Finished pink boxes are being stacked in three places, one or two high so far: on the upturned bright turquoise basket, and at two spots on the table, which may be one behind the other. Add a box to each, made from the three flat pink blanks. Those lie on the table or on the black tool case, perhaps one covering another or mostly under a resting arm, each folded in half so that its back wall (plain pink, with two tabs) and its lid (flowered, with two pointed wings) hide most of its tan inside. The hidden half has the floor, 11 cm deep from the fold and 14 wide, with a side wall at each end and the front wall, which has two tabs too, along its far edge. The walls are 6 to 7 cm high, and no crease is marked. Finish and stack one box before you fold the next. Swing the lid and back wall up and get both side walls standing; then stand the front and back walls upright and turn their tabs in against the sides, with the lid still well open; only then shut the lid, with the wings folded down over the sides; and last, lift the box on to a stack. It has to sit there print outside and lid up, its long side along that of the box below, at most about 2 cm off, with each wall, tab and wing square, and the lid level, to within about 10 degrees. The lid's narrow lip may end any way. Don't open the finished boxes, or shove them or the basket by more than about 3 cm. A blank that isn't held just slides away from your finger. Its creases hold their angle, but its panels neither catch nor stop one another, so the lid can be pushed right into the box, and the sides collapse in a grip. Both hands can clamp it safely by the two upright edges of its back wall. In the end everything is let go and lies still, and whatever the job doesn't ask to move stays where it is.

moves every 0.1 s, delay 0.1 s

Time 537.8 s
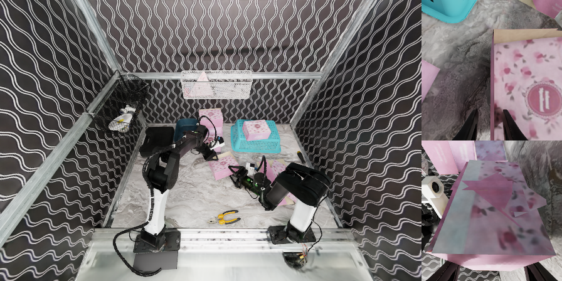C552 R526682340429521567511598482069 L509687361561580498534472410030

R501506500 L500493501
R501505500 L499488501
R501504500 L497477502
R500503500 L496467503
L481459503
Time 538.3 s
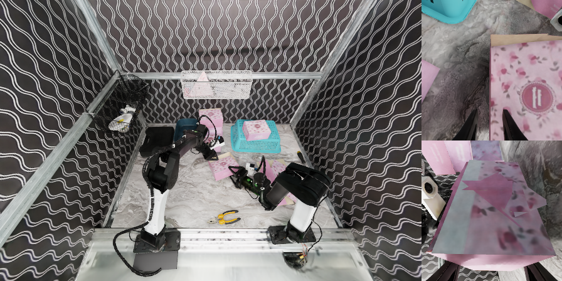C552 R526683340429523567512597480069 L509684361560580498534472410030

L467455501
L469464499
L481472497
L497480493502503498500
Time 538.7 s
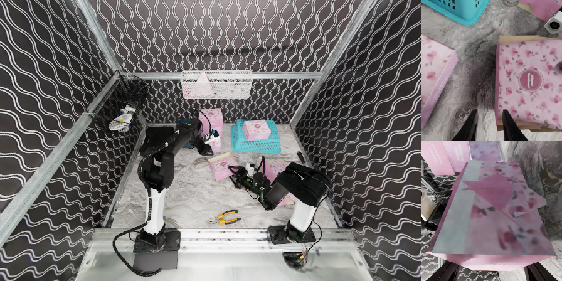C552 R526684340429523567512597479069 L501676364559580500537472411030

L504486492501503497500
L505486494502503497500
L505486495502503497500
L504487496502502497500
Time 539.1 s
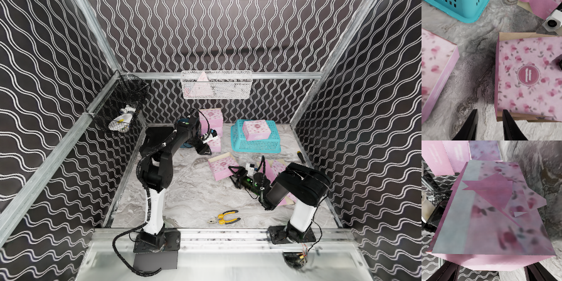C552 R526684340429523567512597479069 L499675363559580499536472411030

L504490498502502498500
L502495499
hold
hold
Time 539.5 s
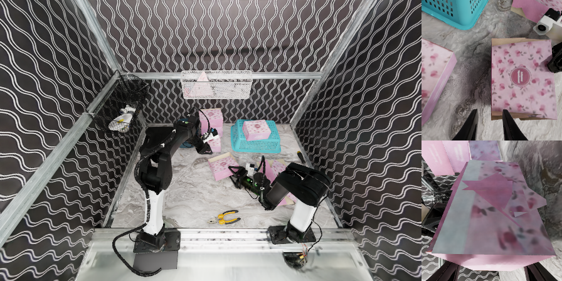C552 R526684340429523567512597479069 L501672362561579499534473410030

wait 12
L489494494
L478486487
L469479479
L470478482500499500500
L468480483499491500500
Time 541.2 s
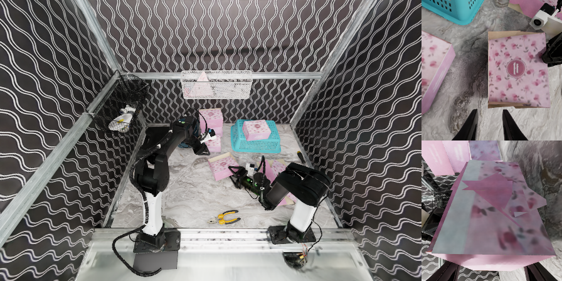C552 R526684340429523567512597479069 L495669360561579499534473410030

L467487483497485501500
R501499500 L464493476495480501500
R501498500 L462492477496477502500
R501497499 L467493481498480502500
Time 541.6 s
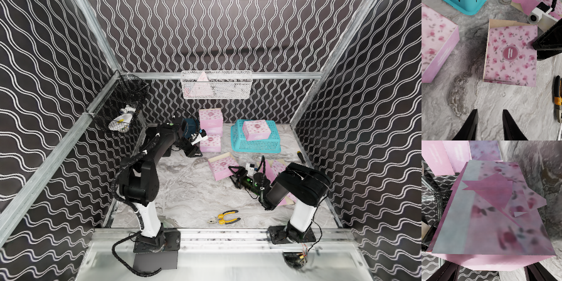C552 R526683340429523567512597479069 L485664352561579505545471416030

R501494499 L468494481498479503500
R501490498 L466497481498479503500
R501490498 L468500481497480503500
R501490498 L466498481497479504500
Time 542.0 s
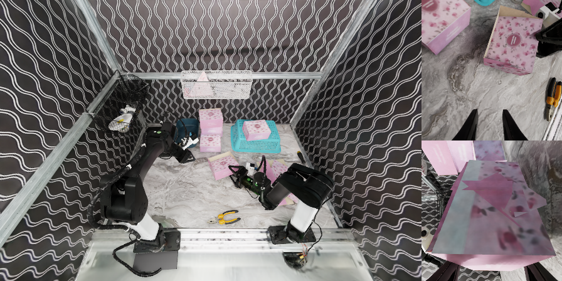C552 R525681340429521567511598481069 L476661344558580514560470426030

R502493499499500498500 L465498479497478504500
R501494499 L468500480497480504500
R502491499499500498500 L477500489497486503500
R502488499500501499500 L488502497498492503500
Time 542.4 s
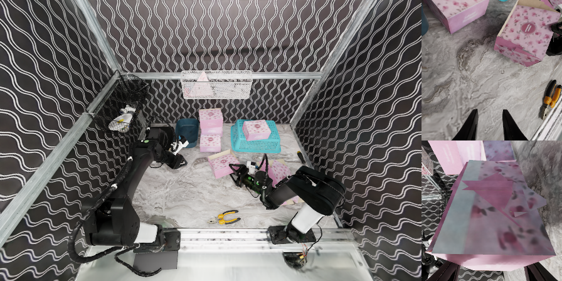C552 R526677340429520567510598482069 L467659338553581524573471438030

R505479501501501499500 L494506500497495502500
R507473504502502500500 L494507500497496502500
R510468509503502499500 L495507500497496502500
R512466512503503499500 L495507500497497502500
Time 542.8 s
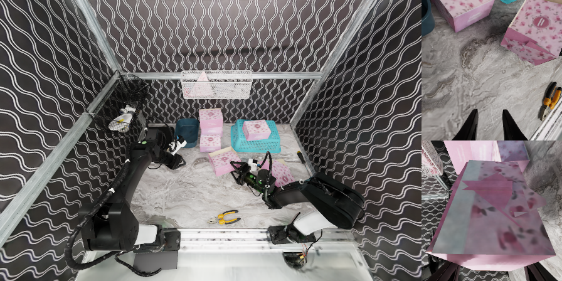C552 R527666341429514569506599486069 L466658337553581526575471440030

R510480509501502497500 L495507500497497502500
R510482509500501497500 L495506500498497502500
R512482511499501496500 L496506500498498502500
R512480512500501497500 L497504501
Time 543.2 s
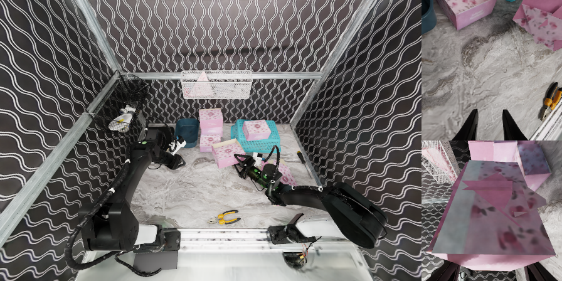C552 R531658345432511572505599489069 L465659337551582525576471442030

R513473514502501498500 L499502501
R514473515502500498500 L500501501
R514478515501501498500
R516476516502501498500
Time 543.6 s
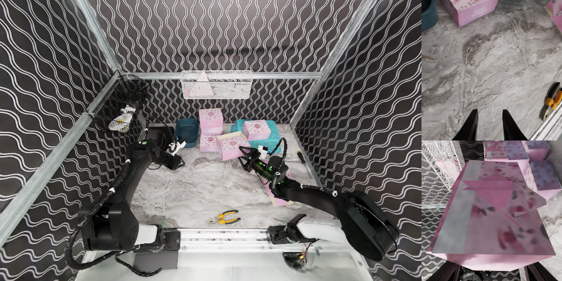C552 R536648351435508575503600492069 L465659337550583525577471443030

R517476517502501499500
R516479516502500498500
R518480519503501499500
R519481521503500499500
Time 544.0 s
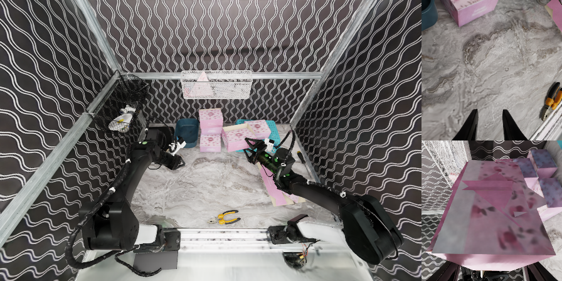C552 R543641357438506578503600495069 L465660337550583525577471443030

R515487517
R517493521502500499500
R519499523502500499500
R514501518
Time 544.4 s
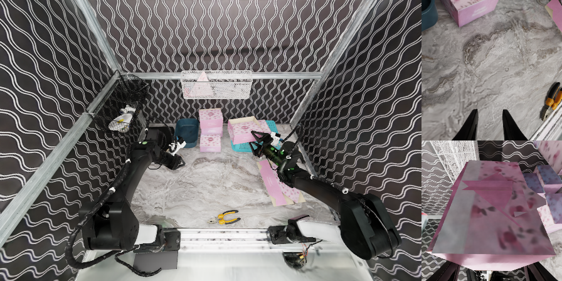C552 R550637364441503580502600497069 L465660337550583525577471443030

R517497522504501500500
R518493524505501500500
R513491519505500500500
R517493522504501500500
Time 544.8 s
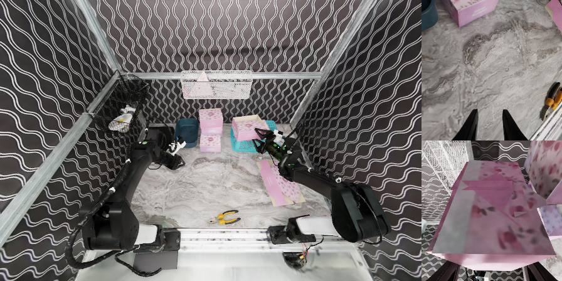C552 R557639372443504582501600496069 L465660337550583525577471443030

R518493522504500500500
R521494528504500500500
R524497529
R520498525502500500500
